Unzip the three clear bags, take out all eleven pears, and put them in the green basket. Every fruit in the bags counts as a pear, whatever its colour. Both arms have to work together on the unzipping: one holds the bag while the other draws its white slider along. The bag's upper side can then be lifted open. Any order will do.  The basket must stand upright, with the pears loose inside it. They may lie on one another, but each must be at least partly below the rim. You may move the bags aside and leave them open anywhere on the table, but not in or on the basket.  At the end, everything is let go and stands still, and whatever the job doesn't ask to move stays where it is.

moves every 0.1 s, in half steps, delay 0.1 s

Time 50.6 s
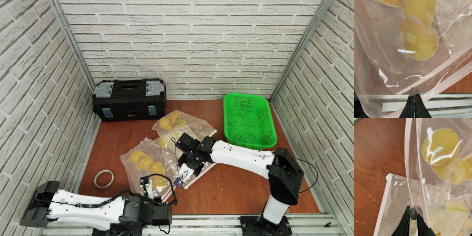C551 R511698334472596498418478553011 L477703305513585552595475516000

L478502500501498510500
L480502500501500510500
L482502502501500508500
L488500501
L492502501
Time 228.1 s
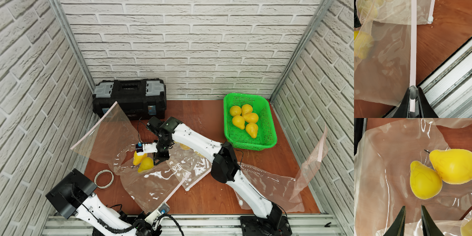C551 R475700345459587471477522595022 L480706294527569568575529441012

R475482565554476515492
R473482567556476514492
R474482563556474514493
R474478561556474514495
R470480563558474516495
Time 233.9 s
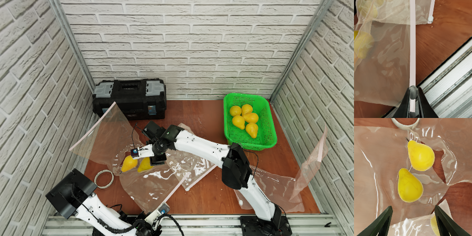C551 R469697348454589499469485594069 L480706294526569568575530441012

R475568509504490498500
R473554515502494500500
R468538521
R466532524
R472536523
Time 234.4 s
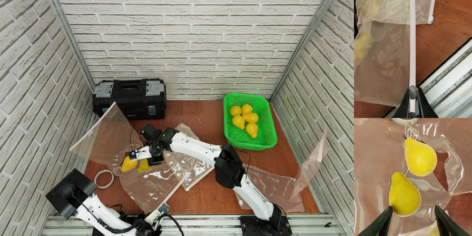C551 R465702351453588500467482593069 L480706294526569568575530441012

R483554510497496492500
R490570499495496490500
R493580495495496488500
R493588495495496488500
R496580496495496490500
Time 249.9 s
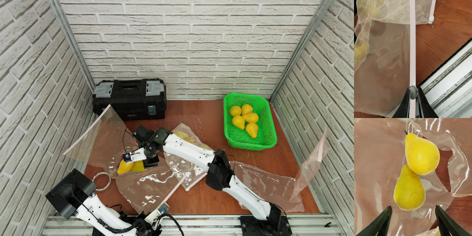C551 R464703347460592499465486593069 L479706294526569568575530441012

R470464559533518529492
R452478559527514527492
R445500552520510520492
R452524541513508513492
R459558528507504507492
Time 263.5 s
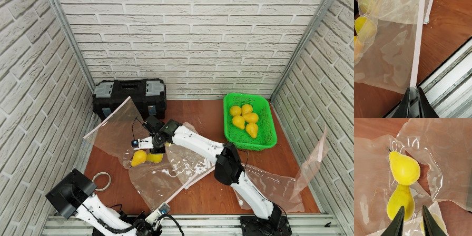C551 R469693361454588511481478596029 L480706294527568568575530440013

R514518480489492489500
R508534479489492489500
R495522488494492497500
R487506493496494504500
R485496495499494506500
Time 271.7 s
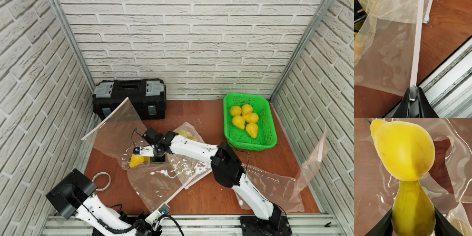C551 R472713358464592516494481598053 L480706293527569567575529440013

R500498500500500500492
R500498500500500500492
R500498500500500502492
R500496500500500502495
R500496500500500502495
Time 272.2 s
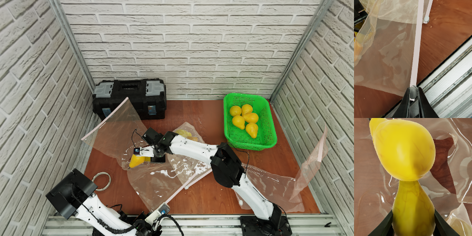C551 R472713358464592516494481598051 L480706293527569568575529440013

R500496500500500500506
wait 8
R508478501
R518456502
R520416500
R522374500
R516334502
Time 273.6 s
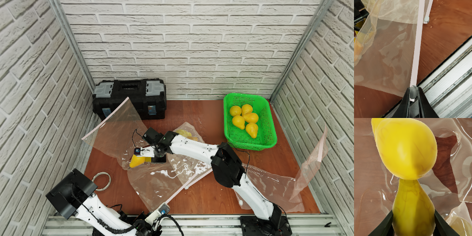C551 R475712356469594512492484598051 L480706293527568568575529440013

R501344512507502511500
R494336523512502517500
R492382523512504517500 L503504494
R483398528514504521500 L505504493
R481424530514504521500 L505504493
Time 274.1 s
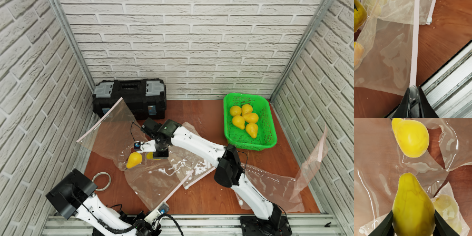C551 R479695353474596508490489599050 L479705294526567569575531442012

R475430533514504523500 L505504493
R468428538519504526500 L505504493
R464426540519504528500 L505504493
R466430538519502528500 L505504493
R467434532517502526500 L504502496
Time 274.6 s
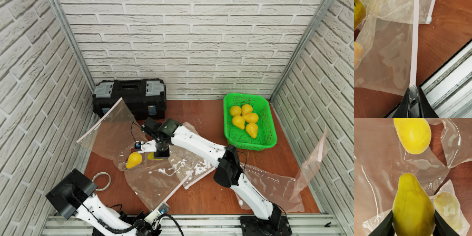C551 R478694353473596509490488599050 L479706294526568568575531441012

R474448525514502521500 L504502498
R484456518510502515500
R489468509507500509500
R494482505505500506500
R500496500
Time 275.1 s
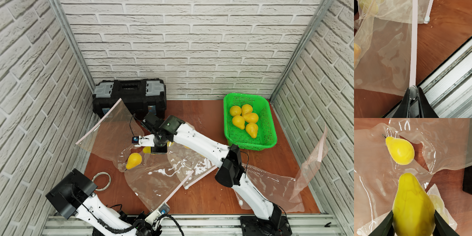C551 R475687357464592515493481598050 L480706294527569568575530440012

R504506498
R506514497
R506516497497500494500
R504512498
R504512498
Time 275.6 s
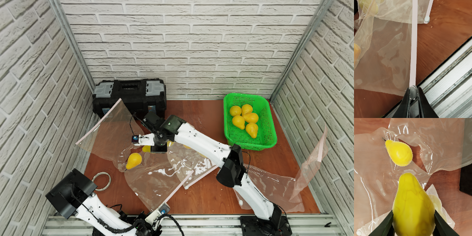C551 R475686357463592515493481598050 L480706294527569568575529440012

R504512498
R504510498
R502510498
R502510498
R498508500
R498510500
R498510500
R500510500
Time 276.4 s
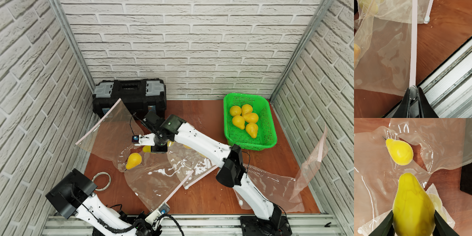C551 R475686356464592515493481598050 L480706294527569568575529440012

R500508500
R500506500
R500506500
R500506500
R500506500
R500506500
R500504500
hold
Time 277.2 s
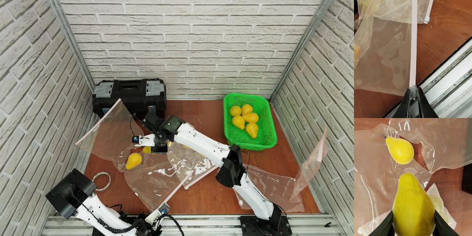C551 R475687356465592514492482598050 L480706294527569568575529440012

hold
R498496502
R498496502
hold
hold
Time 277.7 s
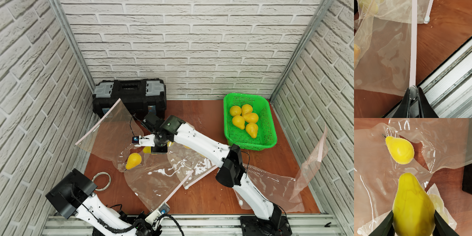C551 R475687356465592514492482598050 L480706294527569568575529440012

hold
hold
hold
hold
hold
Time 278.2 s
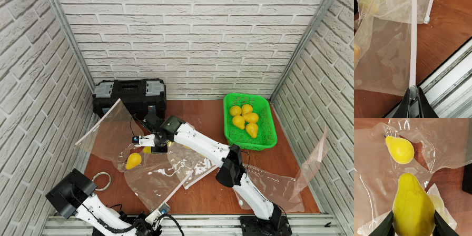C551 R475687356464592514492482598050 L480706294527569568575529440012

hold
hold
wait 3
R531470509498512500500
R562442520498522500500
R587434525498528500500
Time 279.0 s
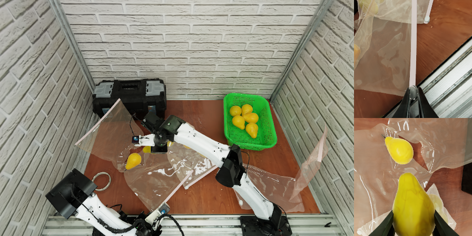C551 R477687357465593514495483598050 L480706294527569568575529440012

R601424528500532504500
R599424522503530506500
R591438521503532508500
R583456524505532510500
R583470522503532508500
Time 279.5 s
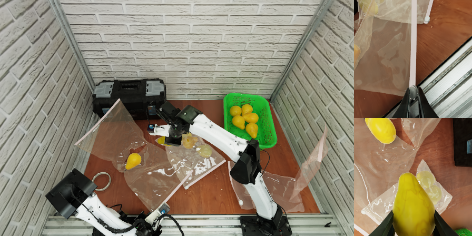C551 R496679363470593519513484598050 L480706294527569568575529440012

R585474525503532508500
R584468530505532510500
R583468528507532509500
R585468525507530509500
R585470523507530509500
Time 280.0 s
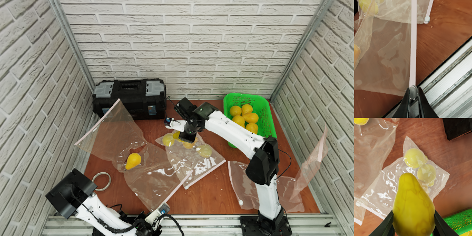C551 R513679368474594523532485594049 L480706294527569568575530440012

R585474523507530509500
R585474523507530507500
R585476523507530507500
R585476521507528507500
R587478521507530507500
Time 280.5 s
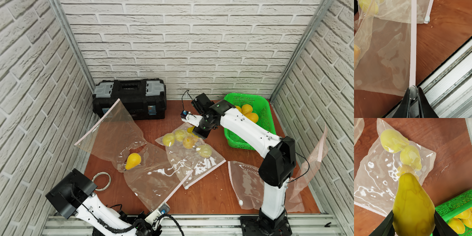C551 R530678374478593528549486586049 L480706294527569568575530440012

R589478521507530507500
R584478519507528505500
R586480519505528506500
R586480519505528506500
R586482517505528506500
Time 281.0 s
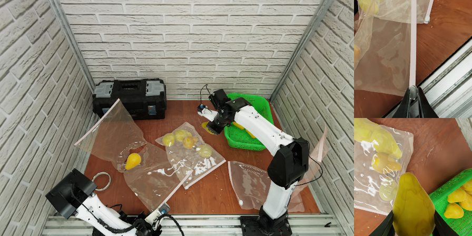C551 R547678380483593532565486575049 L480706294527569568575530440012

R586482515505528506500
R584482513505528506500
R582480514505526506500
R584484513505528506500
R584486513505528506500
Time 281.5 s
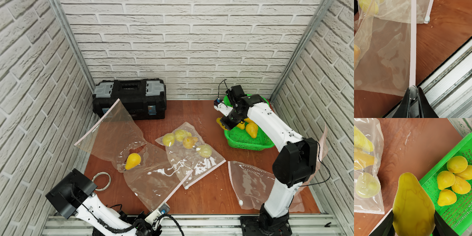C551 R563678385488593534577486563049 L480706294527569568575530441012

R582486514505528506500
R572506519505526506500
R561524524504522504500
R551540527504518504500
R533568527502512504500
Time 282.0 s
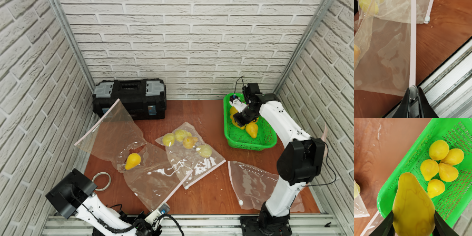C551 R580679390494592538586486548049 L480706294527569568575530441012

R517586526500508504500
R505588528
R498558522504502504500
R496548523506500503500
R496540519508500503500
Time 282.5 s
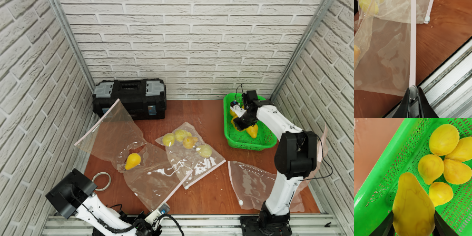C551 R583694394496593536588487545049 L480706294527569568575530441012

R496546517506500503506
R497542510
R497536506
R496528504
R498528500
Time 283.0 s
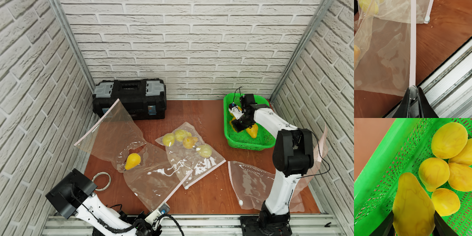C551 R583700397496592538588486545049 L480706294527569568575530441012

R498524498
R498524498
R498524496
R498526496
R497530494
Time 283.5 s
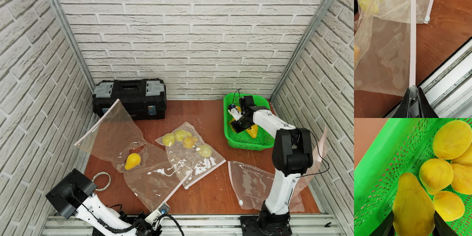C551 R583703397495592539588485545049 L480706294527569568575530441012

R497524494
R497516494
R497510494
R497510494
R497510492
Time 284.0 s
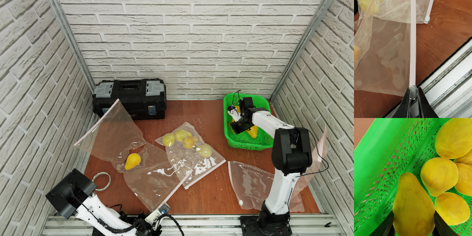C551 R583705398495592539588485545049 L480706294527569568575530441012

R497510492
R497508492
R500500498
hold
R500496502
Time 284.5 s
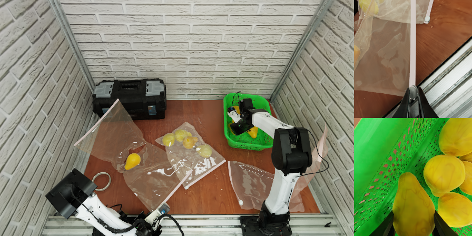C551 R583707397494592538588487545049 L480706294527569568575530441012

R500496500
hold
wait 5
R500496500500500500520
R500496500500500500520
R500496500500500500512
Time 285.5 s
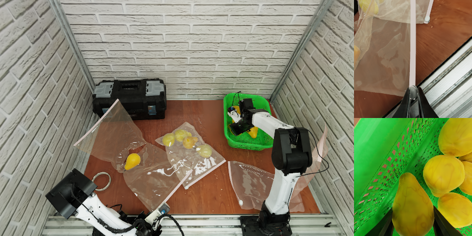C551 R583707397494592538588487545068 L480706294527569568575530441012

hold
hold
hold
R499450486
R499402474
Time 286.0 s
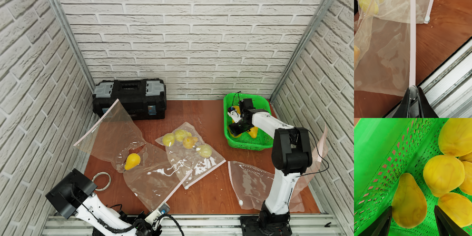C551 R583707396494593537588487545068 L480706294527569568575530441012

R496362458
R495340450
R482370442
R469408435494496499500
R445454439494480497500
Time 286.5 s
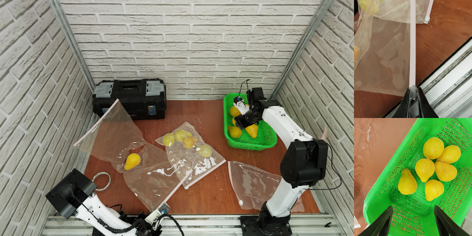C551 R581679389493590543589486544068 L480706294527569568575530441012

R432476445495468494500
R423488454501462492500
R419498460503458492500
R416506467505458491500
R417506474509458491500
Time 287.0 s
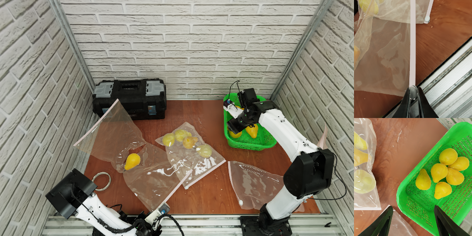C551 R566675379486590540577484562068 L480706294527569568575530441012

R414502481511458493500
R414496483516458494500
R414494485516458494500
R414496485516460494500
R412496485516460494500
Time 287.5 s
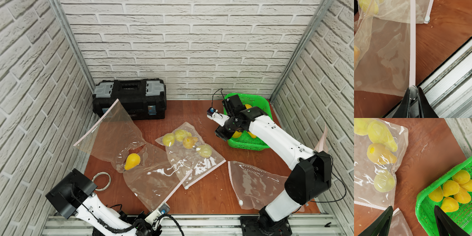C551 R551676373478589540559480578068 L480706294527569568575530441012

R412498485516460494500
R412500485516460494500
R412500485516458494500
R412504485515458492500
R410508485513458493500
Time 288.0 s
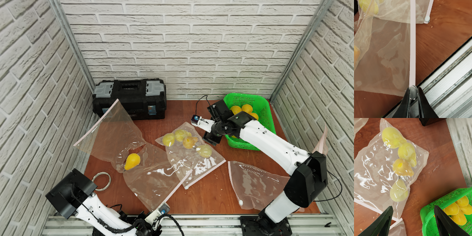C551 R534675368468586539537473589068 L480706294527569568575530441012

R408510487513460493500
R404510490513460493500
R401502492516460494500
R399496492518458496500
R401496492518458496500
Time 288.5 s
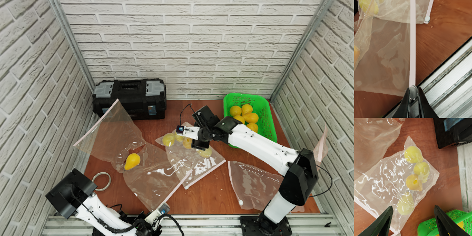C551 R517676361461585535510467594068 L480706294527569568575530441012

R400500490518458496500
R400502488516458496500
R398506486516456496500
R396508485516454496500
R396512483516450496500
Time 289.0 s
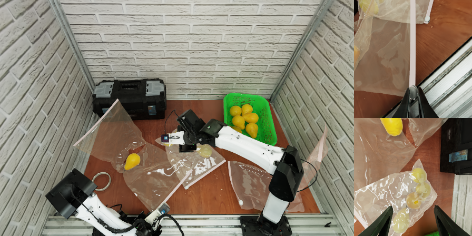C551 R500676358455584531486459590068 L480706294527569568575530441012

R396516483516448496500
R396520483516448496500
R396528483514456497500
R396536483512462497500
R400540482510468499500
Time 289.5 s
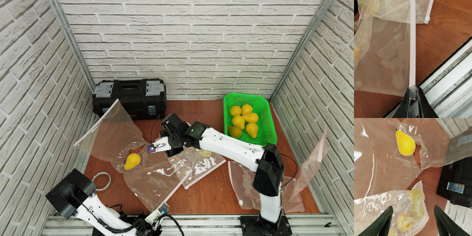C551 R483679354450583524461454580068 L480706294527569568575530441012

R406550486508470499500
R412556489508472499500
R417556491508474499500
R433546493508480499500
R441540494506480501500
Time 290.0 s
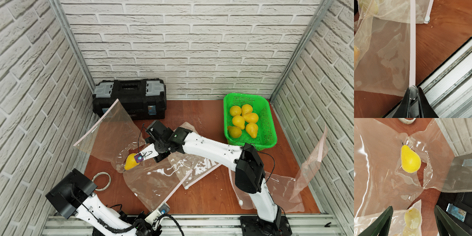C551 R470688352449584519449453572068 L480706294527569568575530441012

R449534495506482501500
R451532497506484503500
R459530496504486502500
R463530492504488502500
R463526494504488502500
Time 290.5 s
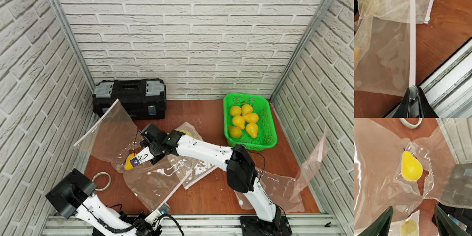C551 R465692352448583517445451568068 L480706294527569568575530441012

R465526494502488502500
R463528494502488500500
R465530494502490500500
R467532491502490500500
R475534491502490498500
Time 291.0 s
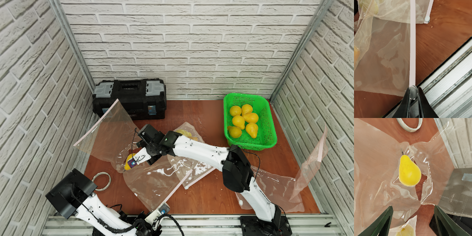C551 R461693352446583517443450565068 L480706294527569568575530441012

R477528492502492500500
R479522496502492500500
R479518496502494500500
R481520496502494500500
R483522494
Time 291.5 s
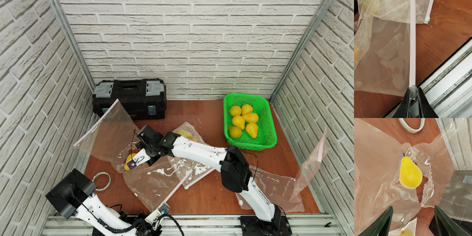C551 R460694352446583516442449564068 L480706294527569568575530441012

R487522493
R491514495
R494502499
R496492502
R496492502
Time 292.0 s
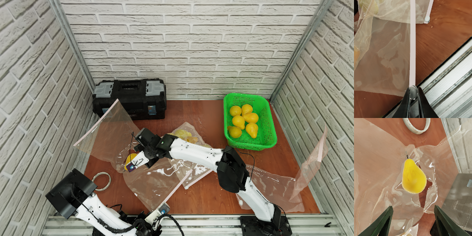C551 R459698351447583515440450562068 L480706294527569568575530441012

R498494502
hold
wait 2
R484520500
R466538498
R454558501
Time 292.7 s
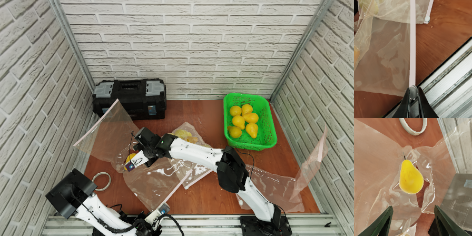C551 R456697352445582516440448562068 L480706294527569568575530441012

R454574501
R466566506
R475552511
R481540512
R485544512
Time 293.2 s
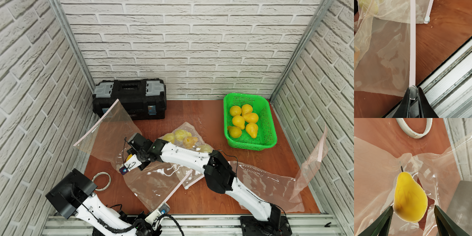C551 R447708352444582515440448560068 L480706294527569568575530440012

R493538507498504496500
R502530502497504494500
R508524499495504494495
R508520499497504494495
R508520499497504494494
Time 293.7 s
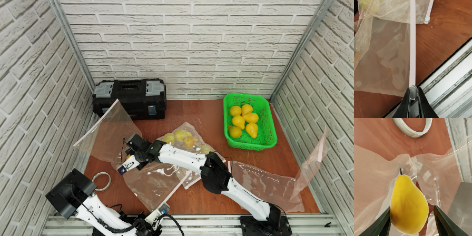C551 R446710353444582515440448560063 L480706294527569568575530441012

R508518501498504496500
R508518501498504496500
R506514501
R506514501
R506514501
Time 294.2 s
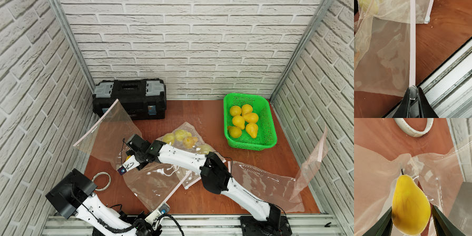C551 R446711353445582514440449562061 L480706294527569568575530441012

R506510501
R506508501
R506508499500500498495
R504506500500500498495
R504504500500500498492
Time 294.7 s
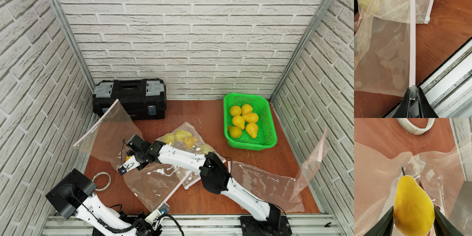C551 R446713353445582515440449562056 L480706294527569568575530441012

R504500500500500498492
R504500500500500498492
R504500500500500498492
R504500500500500498492
R504500500498500498492
